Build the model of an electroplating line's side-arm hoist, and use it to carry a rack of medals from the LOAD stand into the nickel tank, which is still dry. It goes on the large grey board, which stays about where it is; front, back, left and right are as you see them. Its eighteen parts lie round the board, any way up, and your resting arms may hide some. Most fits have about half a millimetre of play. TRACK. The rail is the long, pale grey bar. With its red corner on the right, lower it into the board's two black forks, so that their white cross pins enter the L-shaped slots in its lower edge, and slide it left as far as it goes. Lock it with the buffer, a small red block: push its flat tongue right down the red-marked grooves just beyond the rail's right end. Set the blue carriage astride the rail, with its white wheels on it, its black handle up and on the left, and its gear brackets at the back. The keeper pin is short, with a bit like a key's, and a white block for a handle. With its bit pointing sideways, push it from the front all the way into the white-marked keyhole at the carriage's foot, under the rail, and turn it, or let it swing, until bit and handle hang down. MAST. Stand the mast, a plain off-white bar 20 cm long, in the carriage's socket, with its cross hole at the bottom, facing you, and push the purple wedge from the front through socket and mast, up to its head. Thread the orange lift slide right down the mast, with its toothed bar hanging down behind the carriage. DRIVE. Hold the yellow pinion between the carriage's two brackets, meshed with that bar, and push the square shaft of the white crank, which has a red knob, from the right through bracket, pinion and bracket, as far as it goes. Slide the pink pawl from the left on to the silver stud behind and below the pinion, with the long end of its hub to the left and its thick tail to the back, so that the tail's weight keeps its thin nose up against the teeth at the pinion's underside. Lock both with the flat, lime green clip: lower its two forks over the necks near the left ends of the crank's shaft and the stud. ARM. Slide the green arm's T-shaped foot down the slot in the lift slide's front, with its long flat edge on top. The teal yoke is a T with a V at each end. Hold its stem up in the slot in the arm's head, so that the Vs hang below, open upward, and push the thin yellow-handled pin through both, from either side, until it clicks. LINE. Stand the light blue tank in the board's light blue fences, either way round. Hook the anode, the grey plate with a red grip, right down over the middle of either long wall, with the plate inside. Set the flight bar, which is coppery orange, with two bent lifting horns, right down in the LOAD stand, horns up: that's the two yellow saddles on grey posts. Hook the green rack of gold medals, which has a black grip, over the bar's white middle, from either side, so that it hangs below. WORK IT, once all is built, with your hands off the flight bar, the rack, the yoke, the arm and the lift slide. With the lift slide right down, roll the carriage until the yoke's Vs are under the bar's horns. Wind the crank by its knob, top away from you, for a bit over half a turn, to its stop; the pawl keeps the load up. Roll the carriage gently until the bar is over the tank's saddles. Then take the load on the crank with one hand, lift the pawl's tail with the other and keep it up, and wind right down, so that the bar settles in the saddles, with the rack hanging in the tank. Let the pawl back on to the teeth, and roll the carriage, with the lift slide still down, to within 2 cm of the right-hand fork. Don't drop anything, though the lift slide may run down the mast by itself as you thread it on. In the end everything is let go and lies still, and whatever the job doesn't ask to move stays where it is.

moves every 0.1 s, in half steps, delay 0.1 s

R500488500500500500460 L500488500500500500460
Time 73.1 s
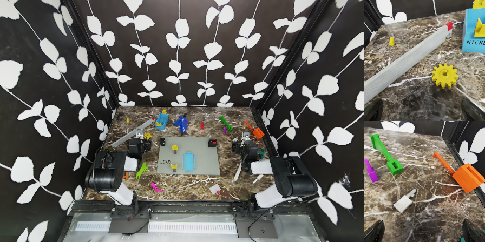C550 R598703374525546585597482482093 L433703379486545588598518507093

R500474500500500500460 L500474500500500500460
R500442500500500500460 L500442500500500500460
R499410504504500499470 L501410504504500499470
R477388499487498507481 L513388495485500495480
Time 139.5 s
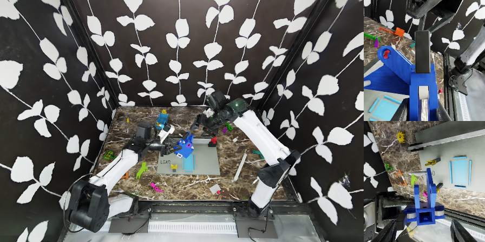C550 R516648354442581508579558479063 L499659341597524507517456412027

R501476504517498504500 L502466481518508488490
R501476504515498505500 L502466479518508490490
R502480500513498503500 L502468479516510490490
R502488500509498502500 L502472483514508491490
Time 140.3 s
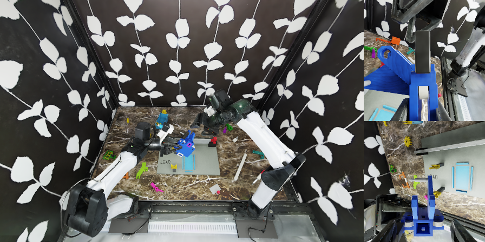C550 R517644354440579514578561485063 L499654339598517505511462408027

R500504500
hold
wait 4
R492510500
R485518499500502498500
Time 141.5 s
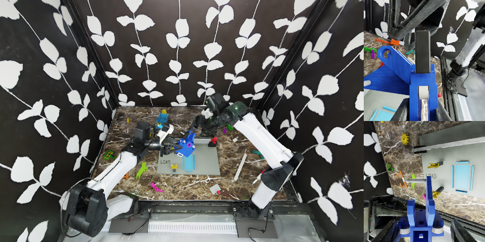C550 R514648353442580513579560486063 L499654339598517505511463408027

R486512511
R486512509
R486512509
R485516507
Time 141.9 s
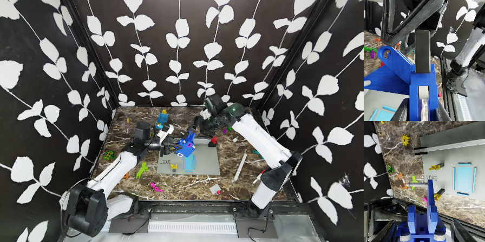C550 R513650354441580514579560486063 L499654339598517505511462408027

R486516509
R486518509
R484518510
R484520510
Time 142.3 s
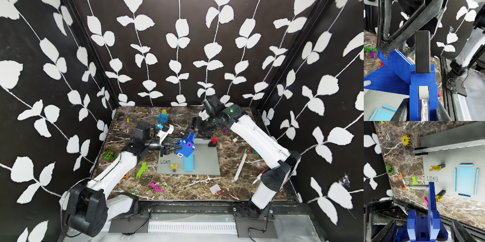C550 R511652354441580514578561486063 L499654339598517505511462408027

R488516509
R491516508
R493514508
R493512508
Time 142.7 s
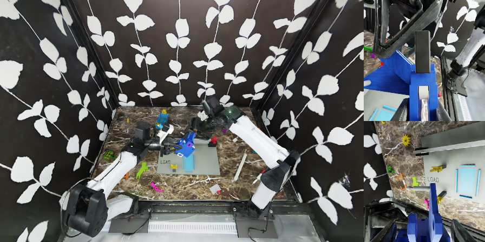C550 R510653355441579515578561487063 L499654339598517505511462408027

R495510507
R495510507
R495510505
R497508503
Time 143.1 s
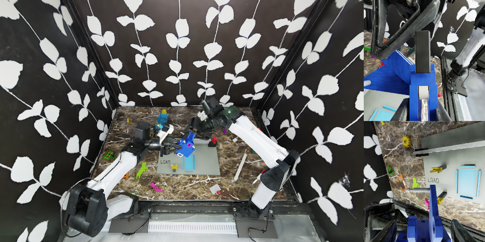C550 R510653355441579515578561486063 L499654339598517505511462408027

R498504500
hold
hold
hold
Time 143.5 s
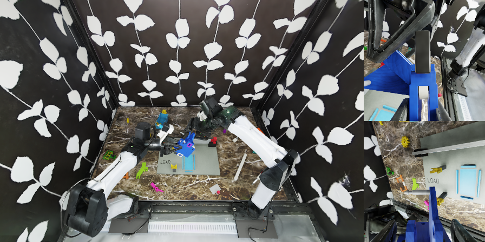C550 R509654356441580515578561484063 L499654339598517505511462408027

R502500500500500500460
R500500500502500500460
R500498500502500500460
R500498500500500500465
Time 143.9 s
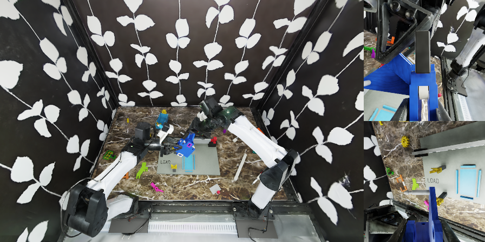C550 R509654356441580515578561484036 L499654339598517505511462408027

R500498500500500500465
R500498500500500500465
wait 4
L502500500500500500514
L502500500500500500510
L500500502500500500509
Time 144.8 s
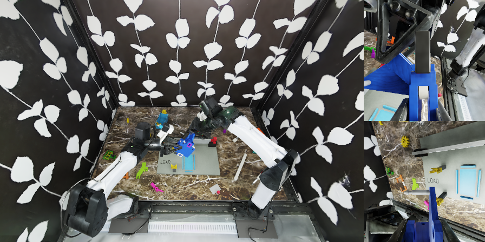C550 R509654356442580515578560484036 L499654339598517505511462408032

R500496498
R499492496
R499492496
R497492497 L494502501
R498492498 L486500501
R498492498 L479500498
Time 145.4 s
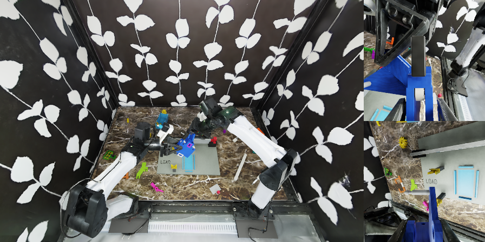C550 R510655356443581515579559484036 L499654339598517505511463408037

R498492498 L475496497
R498492498 L474492495
R498492498 L474488493
R498494498 L474486491
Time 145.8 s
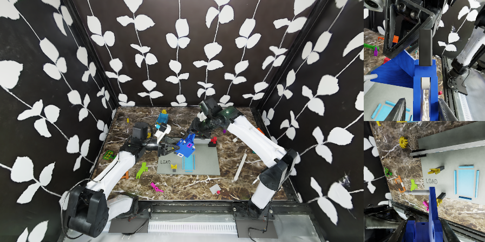C550 R510655356442580515579559484036 L495655340598518506513462408037

R500494498 L476486491
R500496498 L483488489
L485488489
L483488489
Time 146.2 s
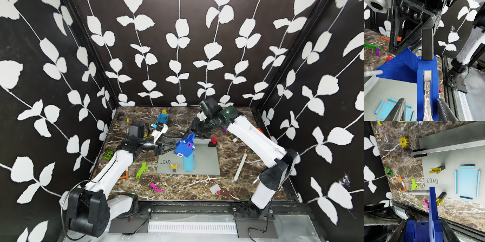C550 R509655356442580515579560484036 L492654340598518506512462408037

L480486492
L480488492
L481490490
L488494490
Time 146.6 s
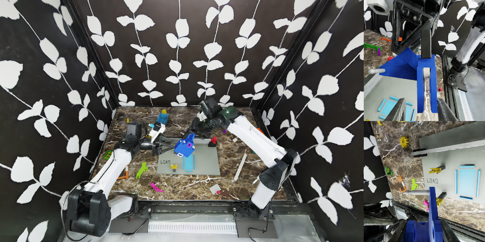C550 R509655356442580515579560484036 L489653340598518506513464408037

L494496491496504499500
L496496493495502497500
L497496495
L497494497
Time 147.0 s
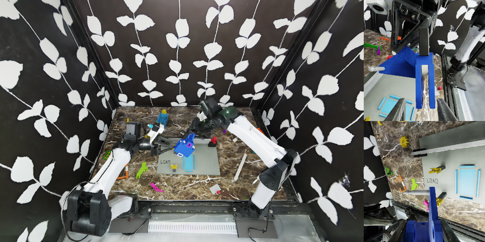C550 R509655356442580515579560484036 L488653339598518506512464408037

L497496497
L497496497
L499498496
hold
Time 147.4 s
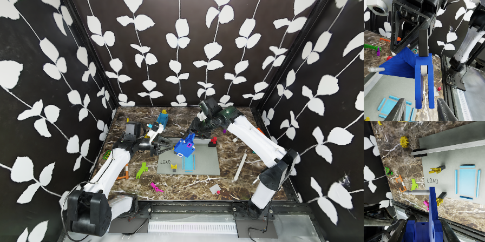C550 R509655356442580515579560484036 L488652339598517505511463408037

hold
hold
hold
R504502507503500497490 L500494500502500502500
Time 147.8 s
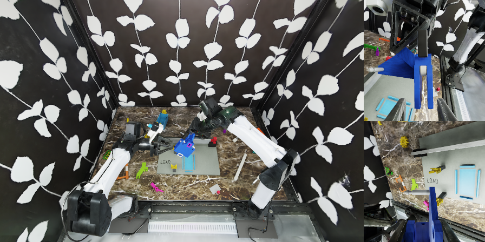C550 R509655356442580515579560484036 L488652339598517505511462408037

R507504515507500494490 L498488500507500503500
R513514532514502487490 L498474500517500504500
R521524549518502480490 L497460505530500506500
R534538570524504468490 L505470513542500513500
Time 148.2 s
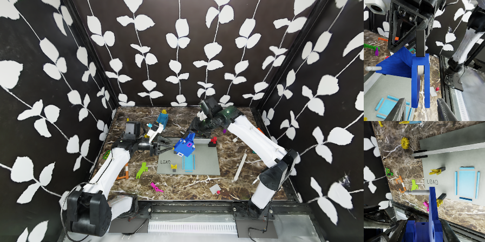C550 R510654357443580517579560486036 L488650338598517505511464407037

R541552587528506459490 L515490523547500520500
R534558570519504463490 L515506521537498519500
R543566575518506459490 L528532533536496525500
R550562579521506455490 L537552547537494529500
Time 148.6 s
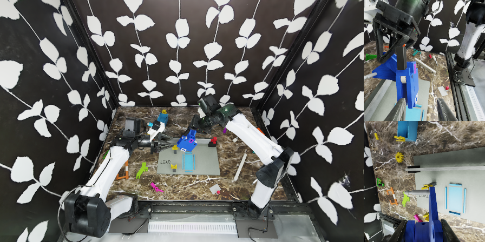C550 R513656364452584527586551492036 L489647339597521507511482402037

R544550570518504461490 L532546546534494525500
R545550568518504461490 L534554554534492525500
R547550566516504460490 L539560555536490525500
R547550568516504460490 L549570555537492527500
